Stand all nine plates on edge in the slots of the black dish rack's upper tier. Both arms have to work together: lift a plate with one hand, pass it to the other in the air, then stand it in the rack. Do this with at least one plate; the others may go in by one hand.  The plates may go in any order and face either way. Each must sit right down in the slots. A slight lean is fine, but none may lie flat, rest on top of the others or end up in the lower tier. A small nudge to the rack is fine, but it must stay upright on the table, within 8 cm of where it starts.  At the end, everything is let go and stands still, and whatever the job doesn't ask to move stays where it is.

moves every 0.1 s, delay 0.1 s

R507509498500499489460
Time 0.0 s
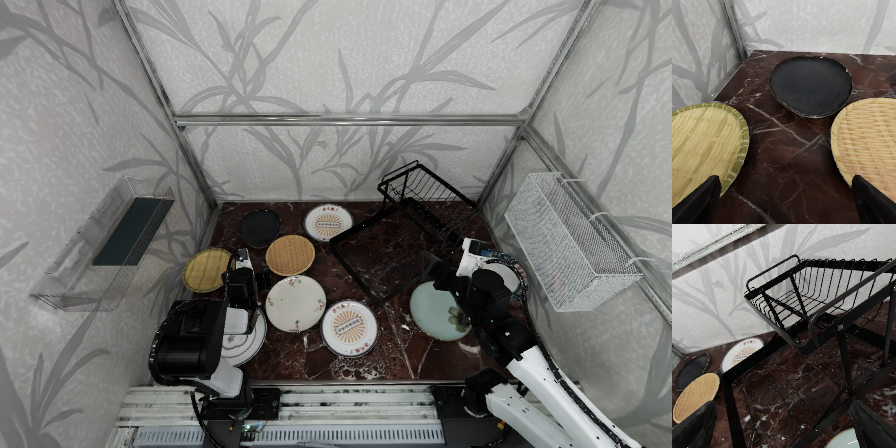C550 R571659356482522596592537509095 L429704376474537589596507526095

R513519497499498478460
R525529496498498465460
R533535496498498456462
R540535496497498451471
R541534497496497449489
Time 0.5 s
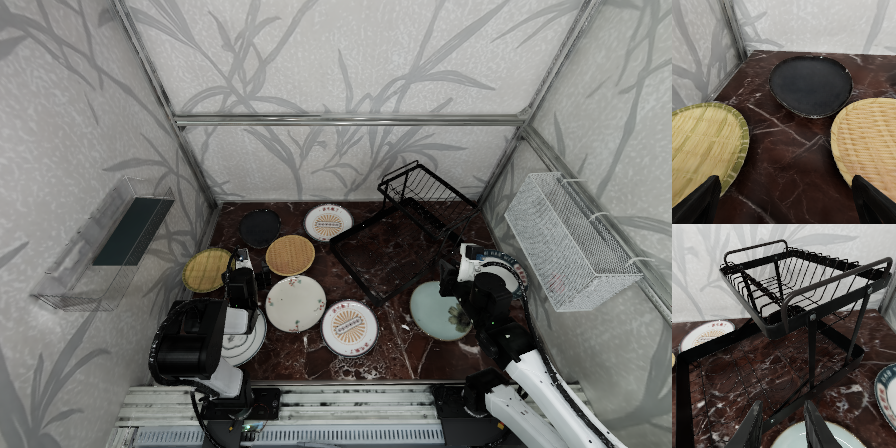C550 R581669355492530595600501507020 L429704376474537589596507526095

R542534499493497448500
R542534501492496449500
R542533501490495450500
R544532502489494450500
R544529502487493451500
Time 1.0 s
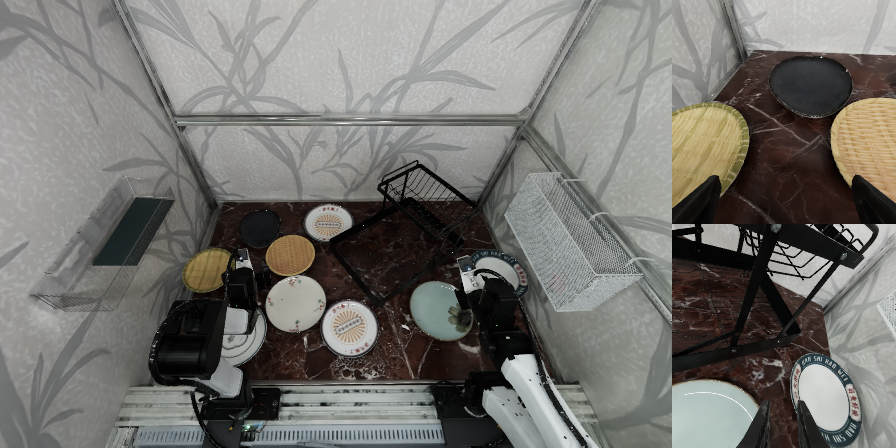C550 R599682354513541591586450510019 L429704376474537589596507526095

R545526503486492452500
R545524504485490454500
R545524504484490455500
R543525504484490461500
R540524503484490466500
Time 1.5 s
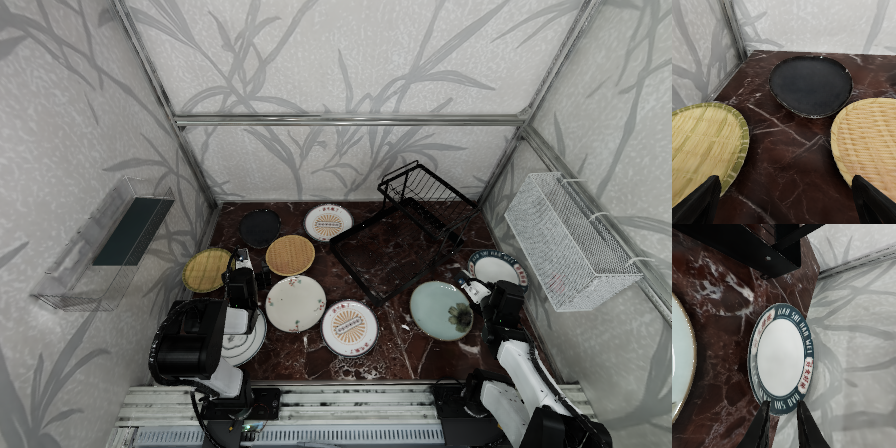C550 R620700352534554577545419537019 L429704376474537589596507526095

R530518503489493477500
R520515502493496486500
R509507503498497492500
R504501502501498495500
R502496502502499497500
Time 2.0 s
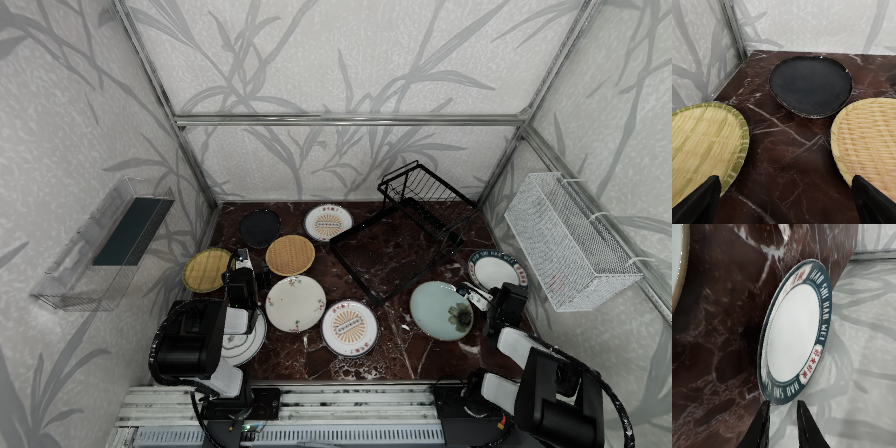C550 R628708352540558571530419550019 L429704376474537589596507526095

R502497501
R501498501
R501498500
hold
hold
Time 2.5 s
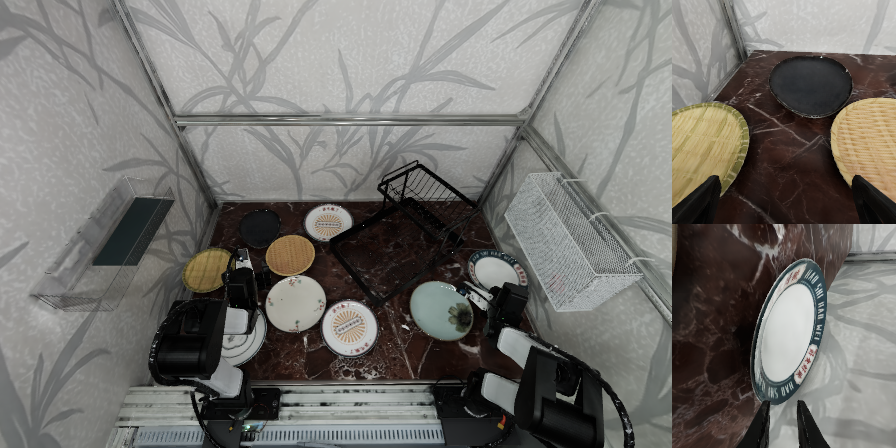C550 R629707353540556572528417549019 L429704376474537589596507526095

hold
hold
hold
R500507501499500501521
R500515501498499503521
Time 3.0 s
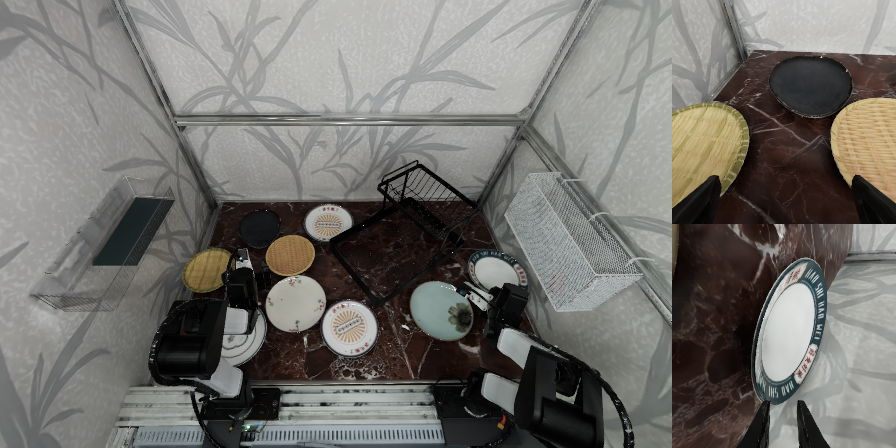C550 R629707353541556572528417549023 L429704376474537589596507526095

R500523502496499504512
R500526502494499505500
R501521507495499504500
R505515511496499503500
R510508520
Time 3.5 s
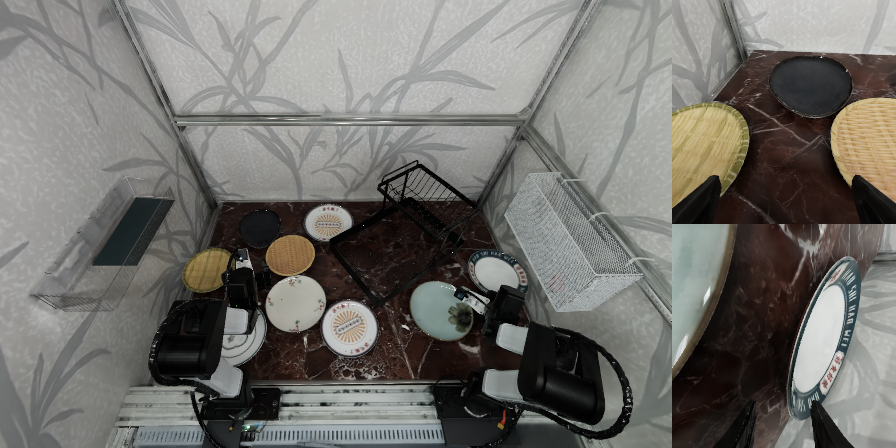C550 R629717352537564567532423556039 L429704376474537589596507526095

R515502527499499500500
R514498526500500500500
R511498521
R506499512
R503501506
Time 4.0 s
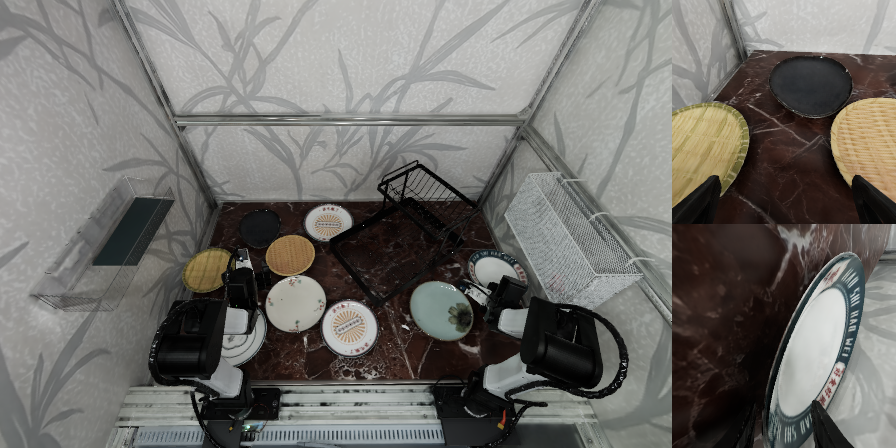C550 R633718360537565567532424556039 L429704376474537589596507526095

R502502503
R501502503
R501502503
R501502503
R501502502
R500501501
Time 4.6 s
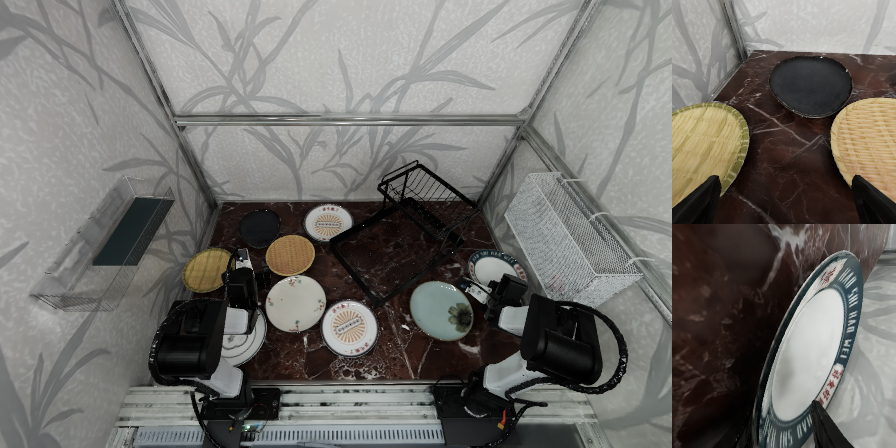C550 R634718361536565567532424556039 L429704376474537589596507526095

R499502499
R499502499
R499502498
R499502499
hold
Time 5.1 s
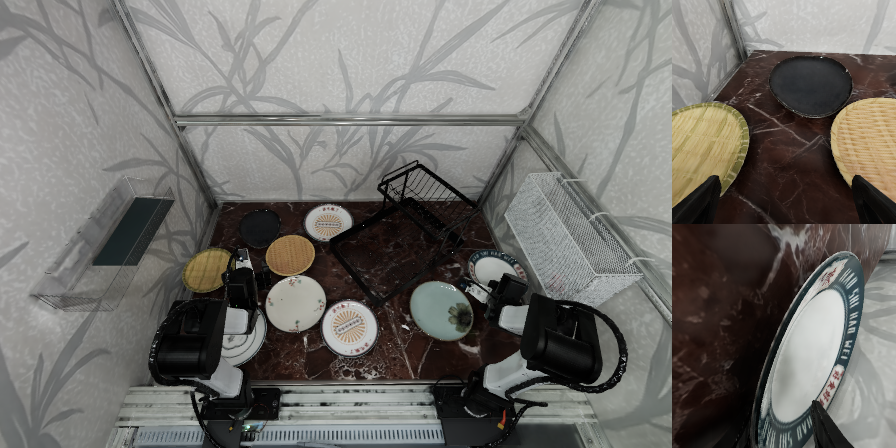C550 R634718361536565566533424557039 L429704376474537589596507526095

hold
hold
R499500499500501499461
R499500498500501499461
R499499496500501499482
R497501493
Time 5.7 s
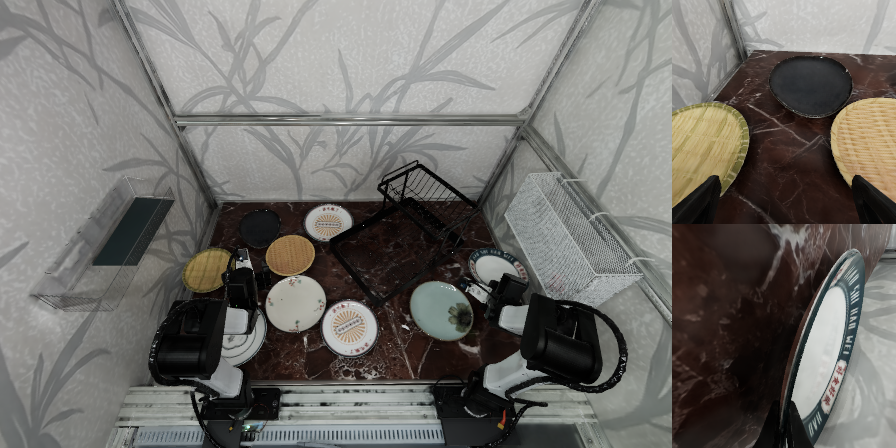C550 R634718361537565566533424557005 L429704376474537589596507526095

R496501493
R496501493
R491489492501503502496
R485477491502506503496
R472471481504511513496
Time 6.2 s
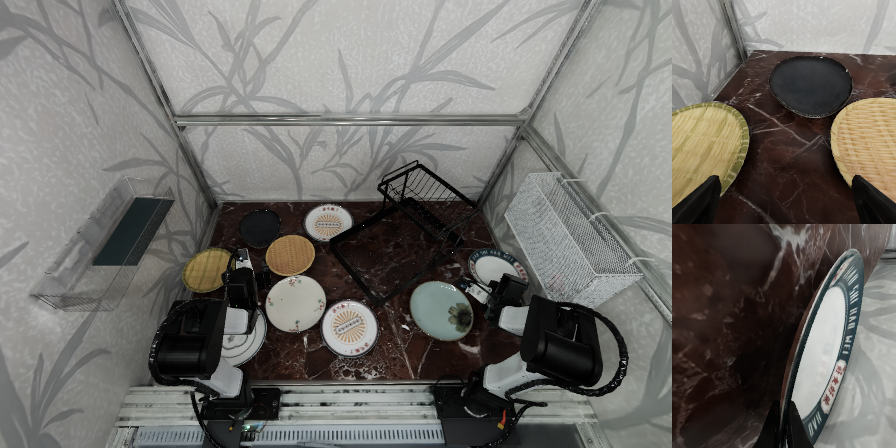C550 R632717359536567565534426557005 L429704376474537589596507526095

R466468474508516522496
R462468465511521531496
R459472459511524537496
R455466455513524540496
R454458454514524541496
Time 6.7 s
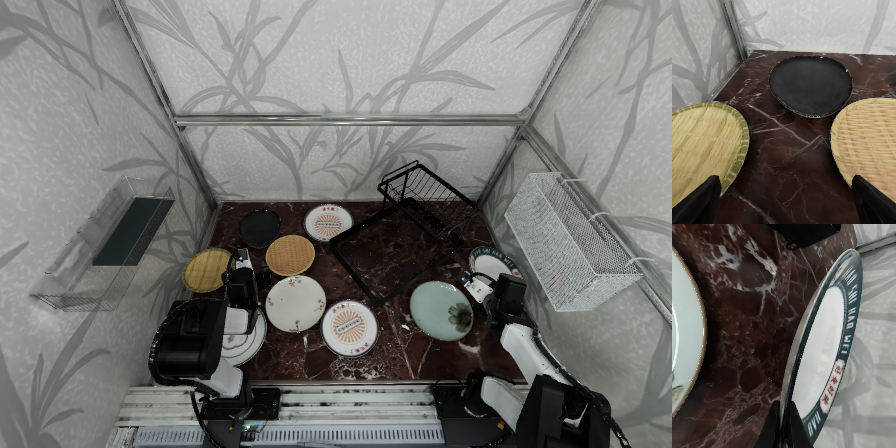C550 R619702350529566569561432540005 L429704376474537589596507526095

R458442458517521537496
R464428464520518532496
R469416474523512526496
R473411480525508520496
R478406493526504513496
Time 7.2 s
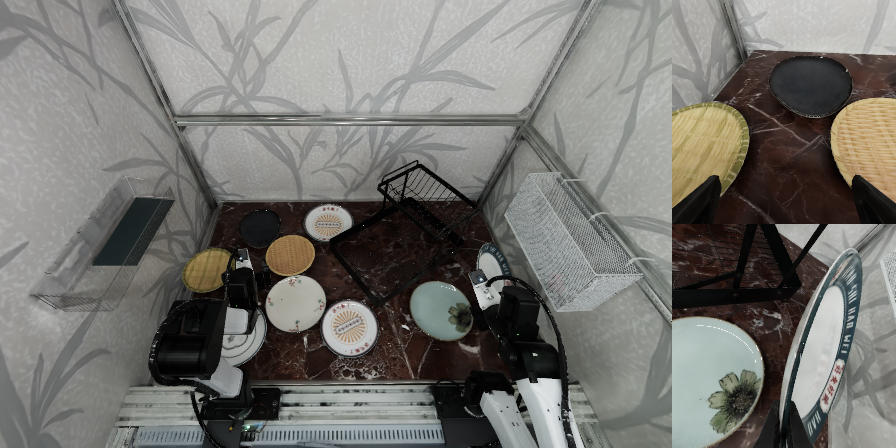C550 R601676336514557581588455516005 L429704376474537589596507526095

R482399504529501508496
R488391517534503504496
R491385527537505501496
R490388540538509501496
R490388547539513503496
